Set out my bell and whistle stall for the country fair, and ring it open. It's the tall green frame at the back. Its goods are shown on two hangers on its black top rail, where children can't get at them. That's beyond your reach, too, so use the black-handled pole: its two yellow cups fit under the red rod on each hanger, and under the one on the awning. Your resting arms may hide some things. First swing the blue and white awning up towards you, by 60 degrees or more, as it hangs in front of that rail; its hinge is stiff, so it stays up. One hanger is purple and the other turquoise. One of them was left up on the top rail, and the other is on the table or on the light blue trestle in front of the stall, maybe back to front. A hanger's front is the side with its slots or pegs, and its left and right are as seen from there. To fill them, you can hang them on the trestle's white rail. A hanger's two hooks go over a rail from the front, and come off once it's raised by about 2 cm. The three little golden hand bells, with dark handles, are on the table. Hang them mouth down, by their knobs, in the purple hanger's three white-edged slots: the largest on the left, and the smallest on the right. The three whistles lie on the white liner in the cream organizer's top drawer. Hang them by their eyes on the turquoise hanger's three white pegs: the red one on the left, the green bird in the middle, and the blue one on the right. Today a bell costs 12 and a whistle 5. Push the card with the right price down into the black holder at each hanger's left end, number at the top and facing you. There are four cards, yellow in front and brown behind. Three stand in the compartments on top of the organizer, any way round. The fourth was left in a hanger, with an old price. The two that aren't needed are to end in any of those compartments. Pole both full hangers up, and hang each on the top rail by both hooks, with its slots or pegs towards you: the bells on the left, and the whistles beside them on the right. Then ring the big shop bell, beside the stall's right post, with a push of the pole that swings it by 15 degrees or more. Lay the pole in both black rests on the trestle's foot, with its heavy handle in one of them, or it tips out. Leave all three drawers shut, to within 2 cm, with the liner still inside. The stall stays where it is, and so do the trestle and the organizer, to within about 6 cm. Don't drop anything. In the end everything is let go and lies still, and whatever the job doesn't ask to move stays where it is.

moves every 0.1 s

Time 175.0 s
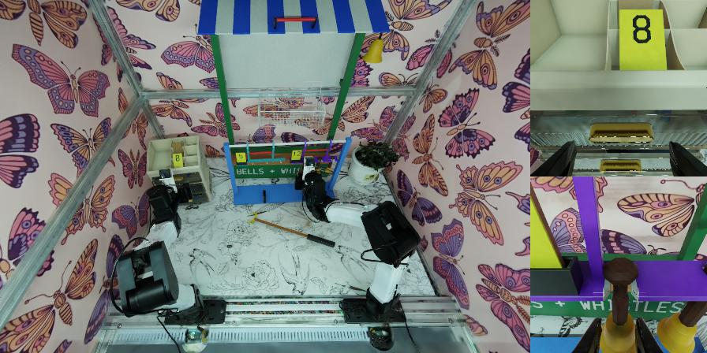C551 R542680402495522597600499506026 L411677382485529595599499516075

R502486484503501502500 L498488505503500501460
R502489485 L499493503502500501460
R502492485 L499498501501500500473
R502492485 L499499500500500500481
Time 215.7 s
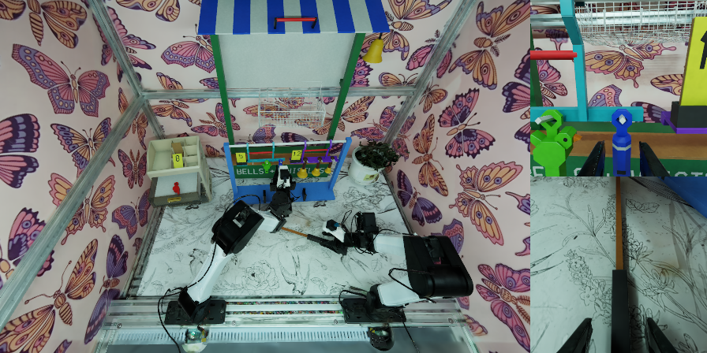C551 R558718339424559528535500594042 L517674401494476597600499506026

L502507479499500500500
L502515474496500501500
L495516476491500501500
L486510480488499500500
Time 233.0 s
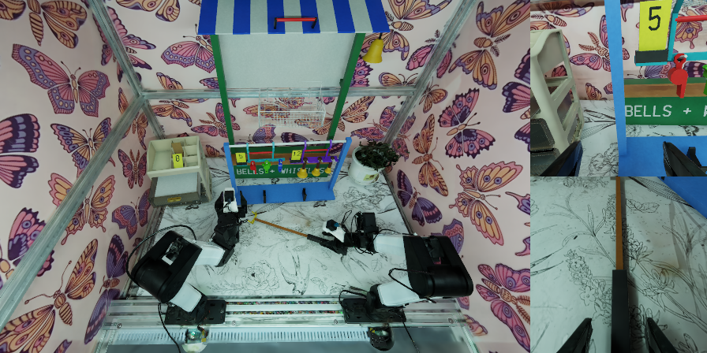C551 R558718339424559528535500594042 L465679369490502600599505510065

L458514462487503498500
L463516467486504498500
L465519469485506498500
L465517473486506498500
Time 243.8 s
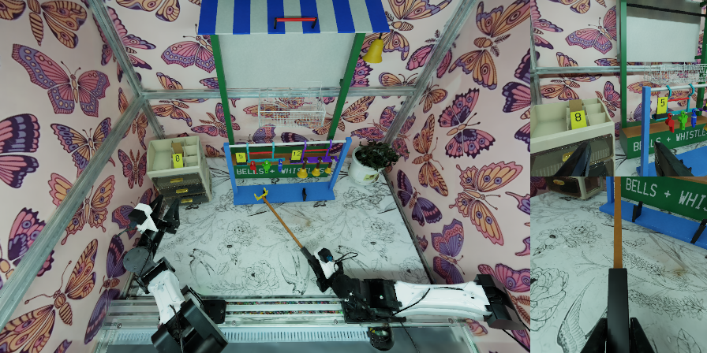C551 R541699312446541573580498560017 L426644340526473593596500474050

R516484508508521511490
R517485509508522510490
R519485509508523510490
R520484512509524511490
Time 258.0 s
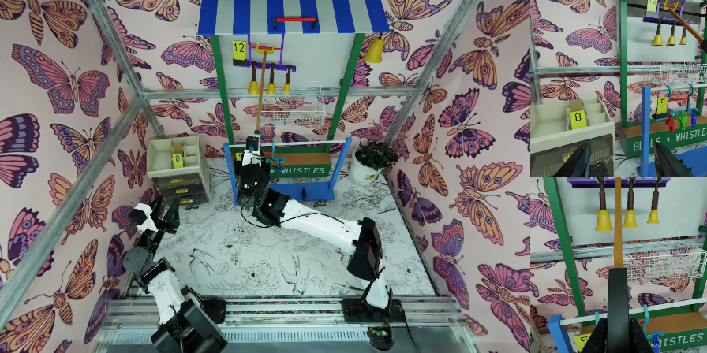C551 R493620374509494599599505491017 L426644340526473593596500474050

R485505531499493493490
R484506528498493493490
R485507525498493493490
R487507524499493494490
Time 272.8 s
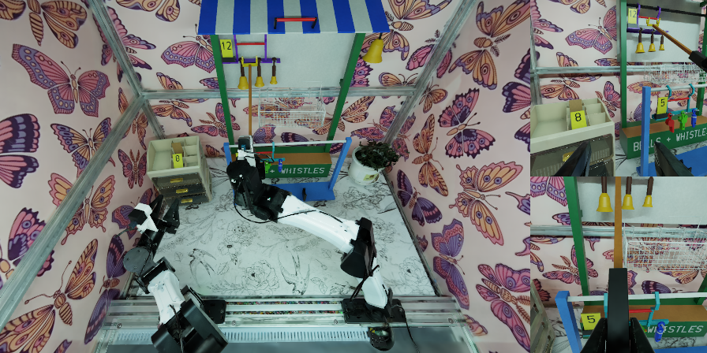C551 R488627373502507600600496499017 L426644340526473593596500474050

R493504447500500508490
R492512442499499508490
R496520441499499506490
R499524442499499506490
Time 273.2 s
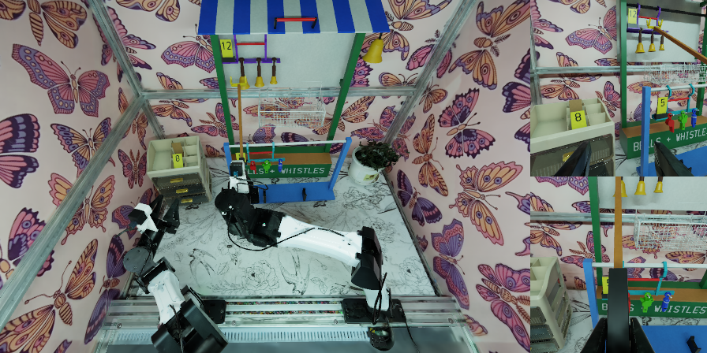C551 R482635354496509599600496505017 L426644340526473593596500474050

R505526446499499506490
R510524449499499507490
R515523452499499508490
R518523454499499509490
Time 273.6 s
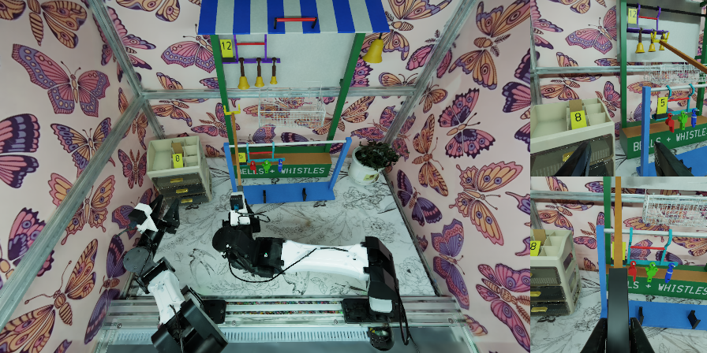C551 R482646339490512599599495511017 L426644340526473593596500474050

R521527456500500508490
R523531458500500507490
R526537461500501507490
R527539464500501507490
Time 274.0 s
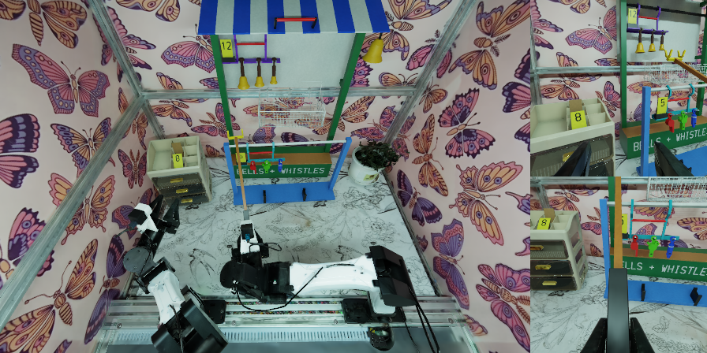C551 R487661323483515598599499517017 L426644340526473593596500474050

R530545470501502507490
R531550476502503507490
R529554490503506505490
R525553501503509505490
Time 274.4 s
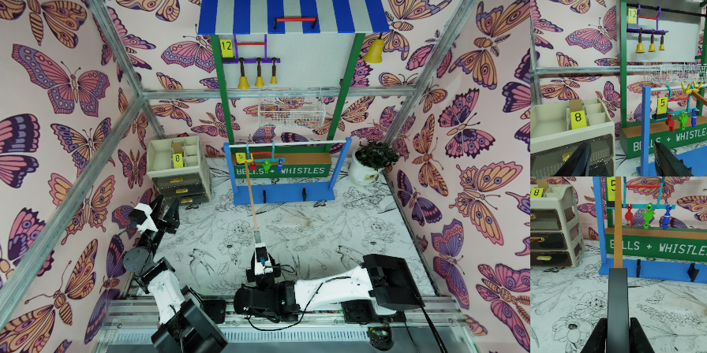C551 R495678316482517597598499519017 L426644340526473593596500474050

R516547512504511504490
R511547518505511501490
R510534520505510500490
R508520520505509501490
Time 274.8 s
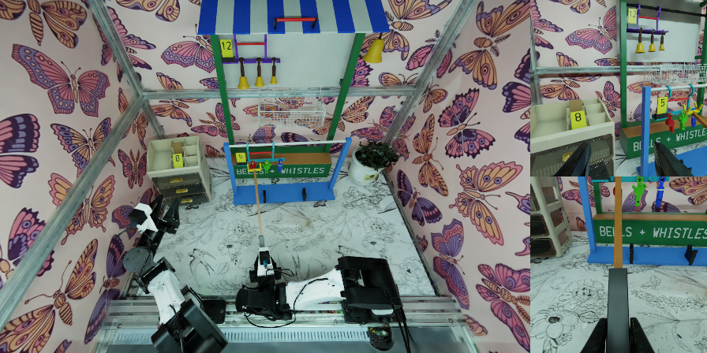C551 R498695320488517598599501512017 L426644340526473593596500474050

R506507516505507501490
R505503513505506500490
R506503512505505497490
R506504512505504496490
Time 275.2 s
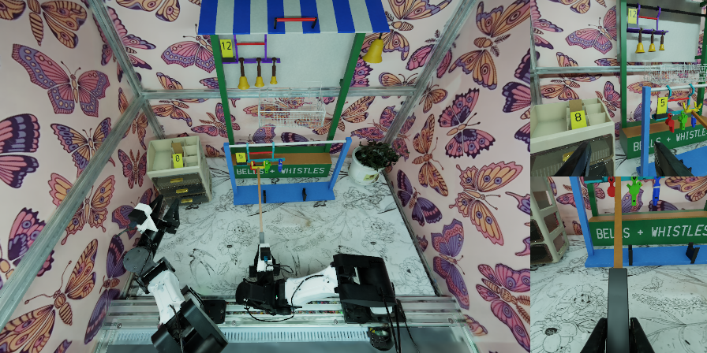C551 R498696323490515598599505509017 L426644340526473593596500474050

R506504513505504495490
R505503513504504496490
R504501513503503496490
R504502513503503497490
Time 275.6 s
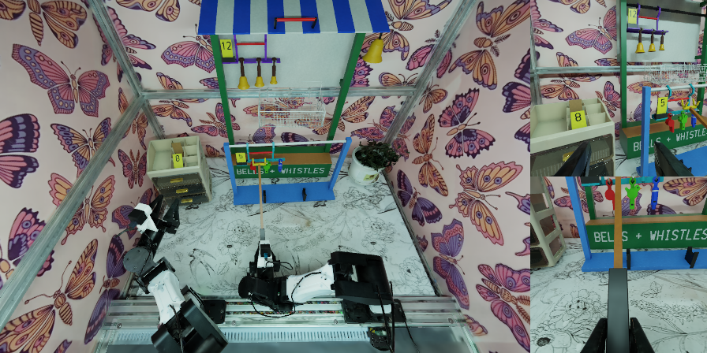C551 R498695327491513599600504508017 L426644340526473593596500474050

R505504514502503496490
R505506514501503496490
R504507510501502496490
R504508505501502496490
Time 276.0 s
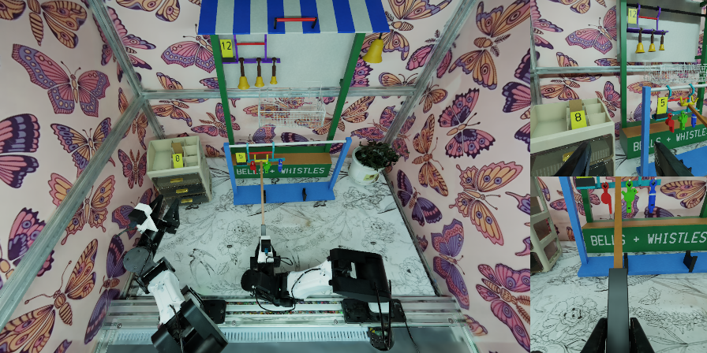C551 R499695330493512599600504507017 L426644340526473593596500474050

R503509502501501495490
R503508502500501496490
R503507502500502496490
R504508502500502496490
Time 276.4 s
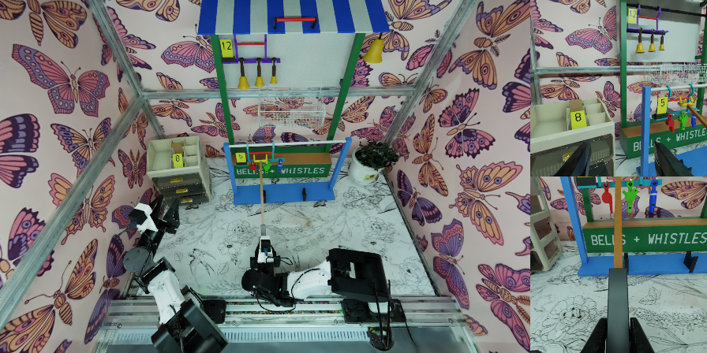C551 R499696330493512599600502507017 L426644340526473593596500474050

R504507501500502496490
R503504501
R502500501
R501498501
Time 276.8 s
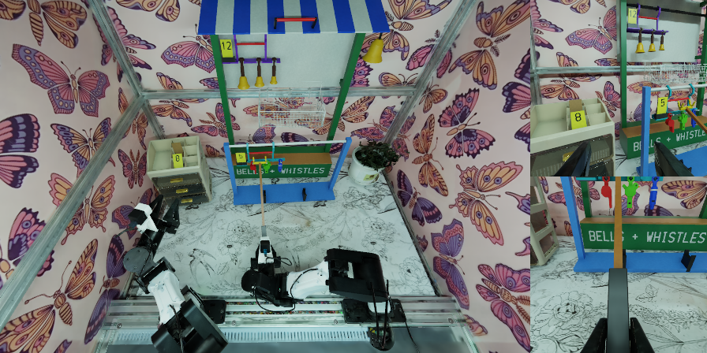C551 R499698330494513599600499507017 L426644340526473593596500474050

R501498501
R500497501
R499497501
R499497500
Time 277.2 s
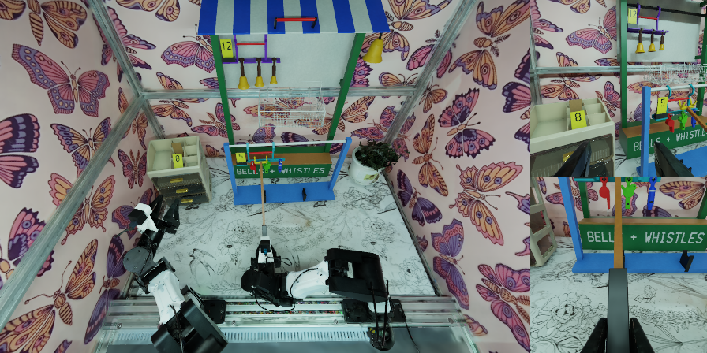C551 R500697330495513599600499506017 L426644340526473593596500474050

hold
hold
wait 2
R499502503499499500490
R498504505498498500490
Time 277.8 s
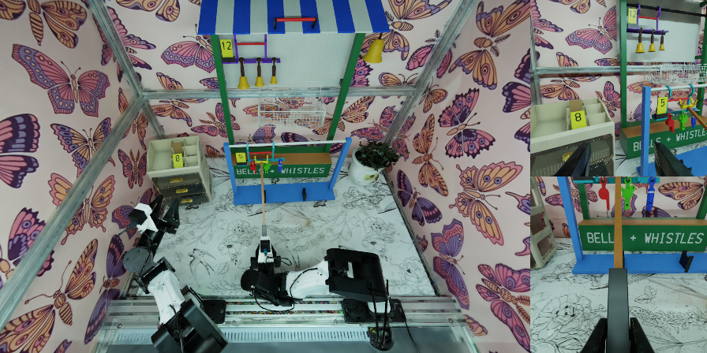C551 R500697331495512599600500505017 L426644340526473593596500474050

R497506508497497501490
R496507509495496501490
R496507507496496501490
R495507506496496500490
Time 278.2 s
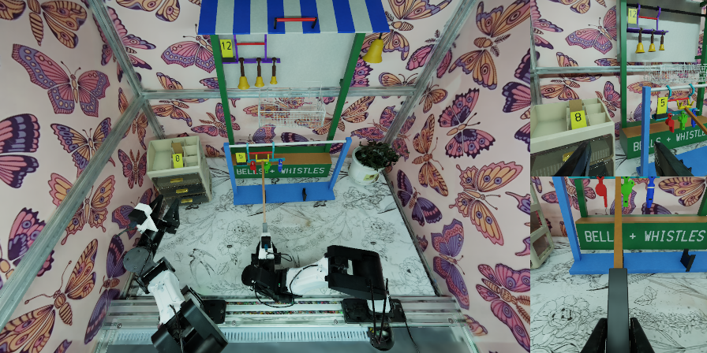C551 R500698334495514599600500505017 L426644340526473593596500474050

R495507505496496500490
R495507505496496500490
R496507506496496500490
R497506507496497501490
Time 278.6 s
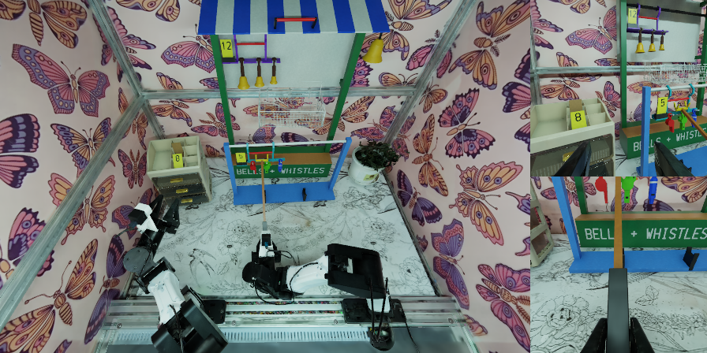C551 R500699335494517598600501506017 L426644340526473593596500474050

R497506505497497501490
R496505502497497500490
R496504500498497500490
R496503499498497500490
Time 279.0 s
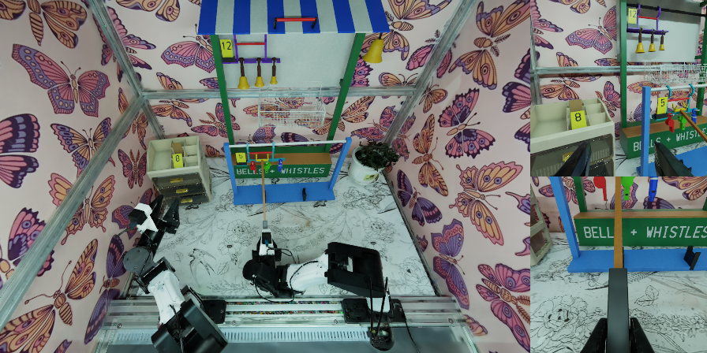C551 R500699337494518598600501506017 L426644340526473593596500474050

R496503499498497501490
R496503499498497501490
R496502500498497501490
R498502500
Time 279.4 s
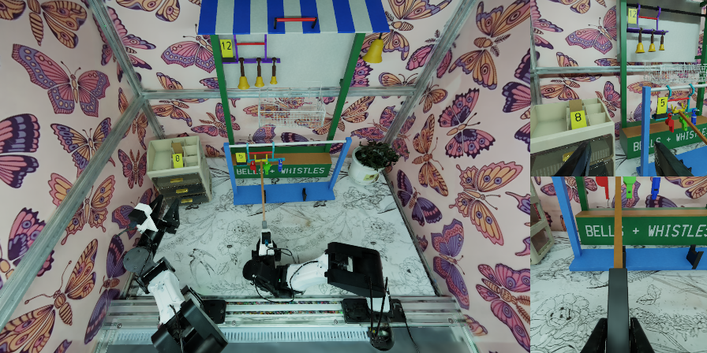C551 R500700336493518598600501507017 L426644340526473593596500474050

R498501500
R498501500
R499502499
R499502499
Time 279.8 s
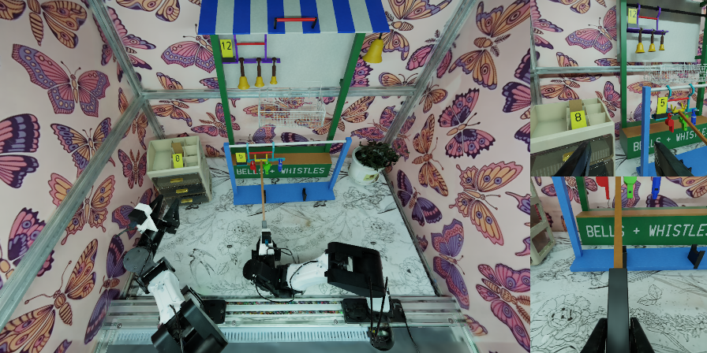C551 R499700337493519598600502507017 L426644340526473593596500474050

hold
hold
hold
hold
hold
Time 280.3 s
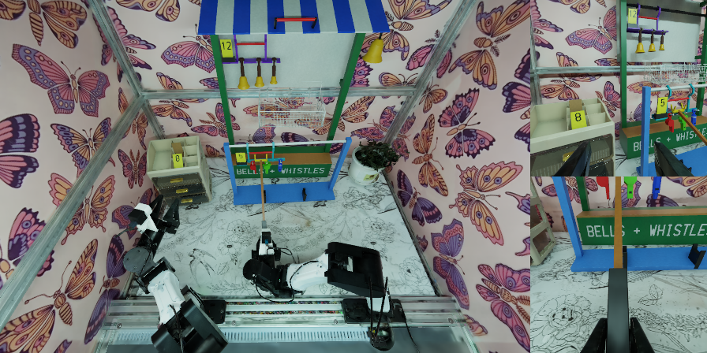C551 R499700337492519598600502507017 L426644340526473593596500474050

hold
hold
hold
hold
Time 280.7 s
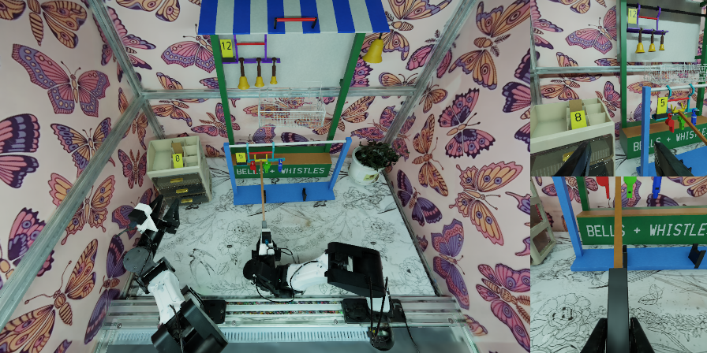C551 R500700337492519598600502507017 L426644340526473593596500474050

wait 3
R500498501500500497490
R500495502500501496490
R499492503500501496490
R498489504500502496490
R497486504
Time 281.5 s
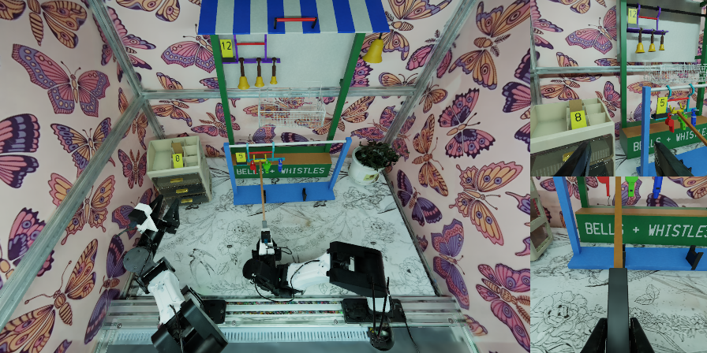C551 R500700337493520598600498507017 L426644340526473593596500474050

R497482504
R497479501
R495476499
R495475498502501502490
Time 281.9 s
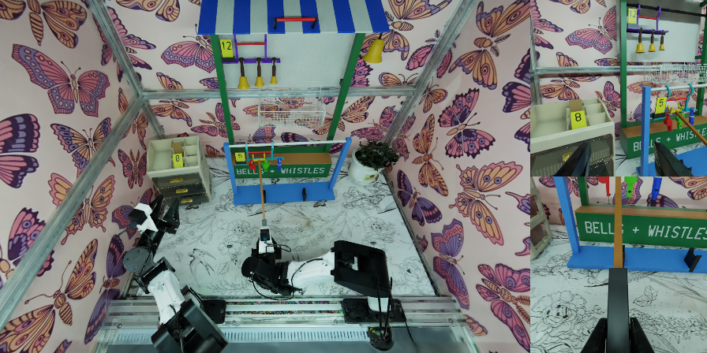C551 R500698337493522597600495508017 L426644340526473593596500474050

R496474498502502503490
R498474498502502504490
R497473497503503504490
R496473496503503505490
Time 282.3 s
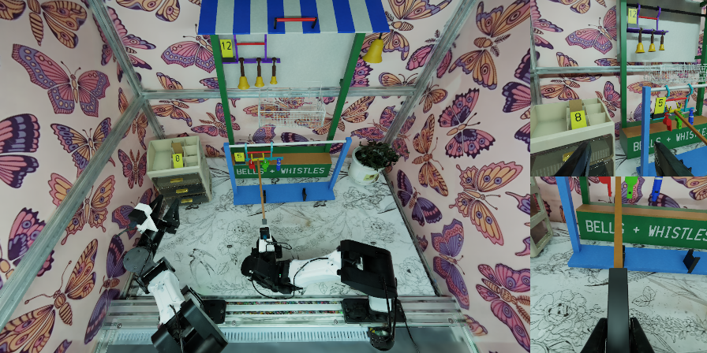C551 R500696337493525597599494509017 L426644340526473593596500474050

R495471496504503506490
R496473497504503506490
R497475498505503506490
R497476500506504507490
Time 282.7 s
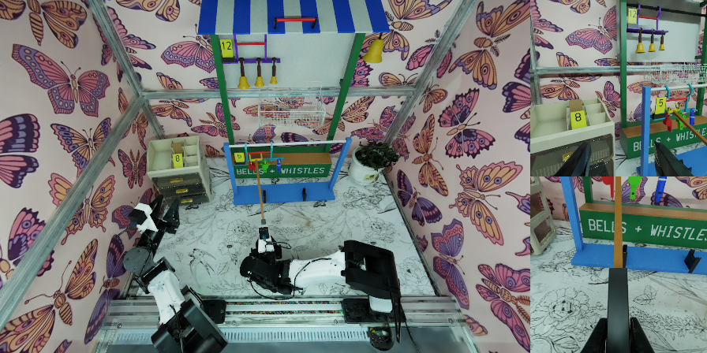C551 R500695335491527596599493511017 L426644340526473593596500474050

R497477501506504507490
R498477501506505507490
R498477501506505507490
R498478501506505506490
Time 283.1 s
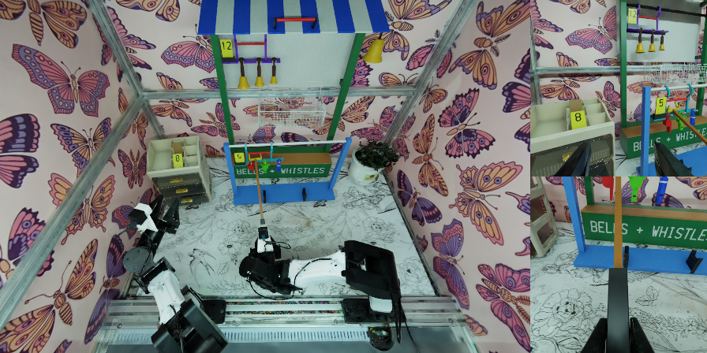C551 R498693335491526596599495511017 L426644340526473593596500474050

R501481502505505505490
R504487502505504503490
R504493502503503502490
R503497501502502501490
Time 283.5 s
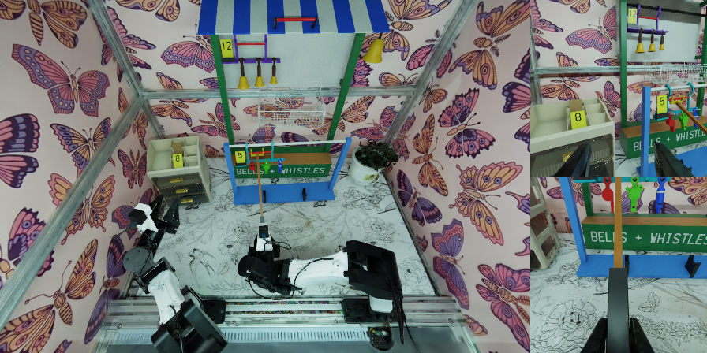C551 R498689335492522597600499509017 L426644340526473593596500474050

R503499501
R503500501
hold
hold
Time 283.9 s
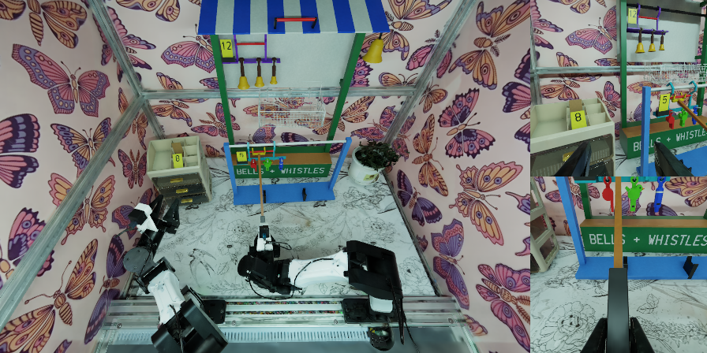C551 R498689336493521597600500507017 L426644340526473593596500474050

R502502500
R502502500
R501502500
hold
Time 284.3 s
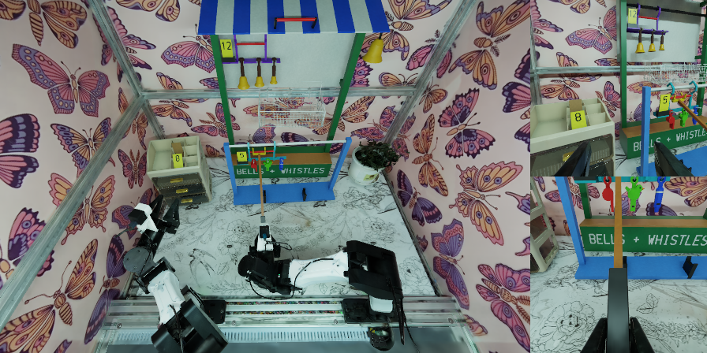C551 R499689336493521598600500507017 L426644340526473593596500474050

hold
R501499497501501499490
R502497495503502499490
R502496492503502498490
R502497489504502498490
R502497488503501498490
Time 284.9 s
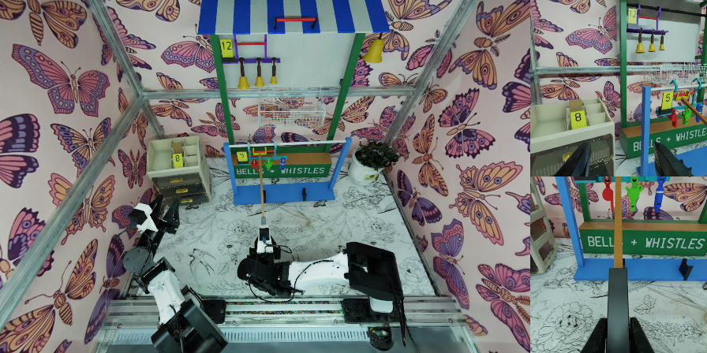C551 R499688334494518598600498506017 L426644340526473593596500474050

R503496487
R503495486
R503494486
R503489486501500499490
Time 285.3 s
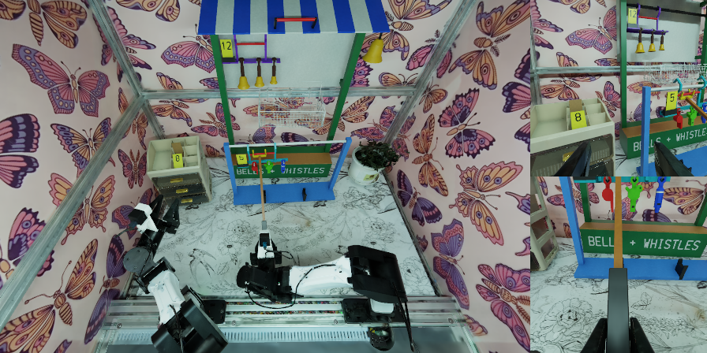C551 R500687329494517598600496506017 L426644340526473593596500474050

R502485487
R510474486501499499490
R518465486502498499490
R526458487502497499490
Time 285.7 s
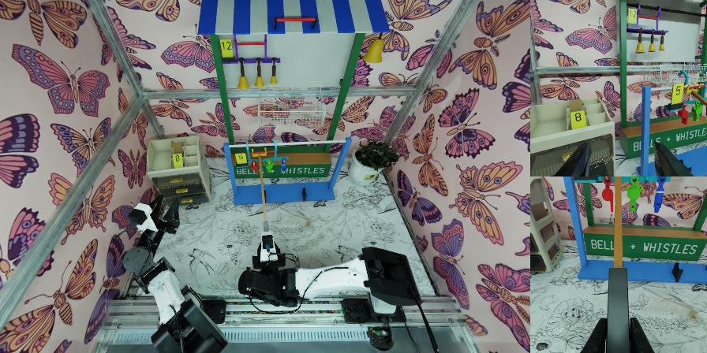C551 R503679325491517598600498509017 L426644340526473593596500474050

R532457488503497497490
R532459492503498495490
R530459495503498493490
R528459502503500493490
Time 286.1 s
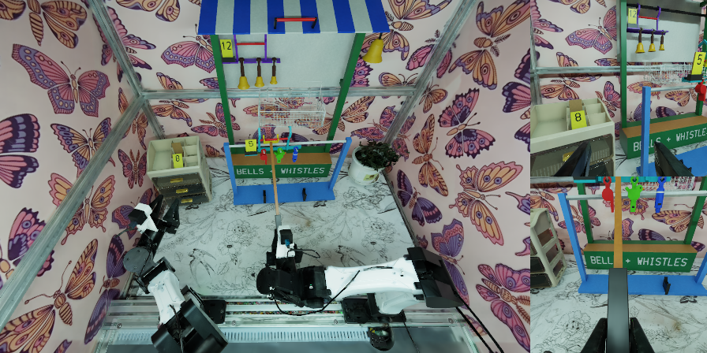C551 R513662323488514598599502512017 L426644340526473593596500474050

R526459508503501493490
R523462517503502493490
R520464523502503494490
R516465531502504495490
